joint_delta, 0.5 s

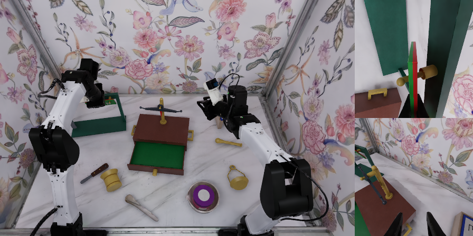R joints 8 90 68 -2 -27 -12, 457 -159 253, 74 57 -36, 61 -79 0, 32. L joints -4 126 132 -70 -5 -102, 516 287 192, 43 6 -90, 89 15 44, 6. Camera -144 -53 865, 64 0 -77, -1 -100 0

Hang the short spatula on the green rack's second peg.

R500500500500500500501 L500496492504500500520
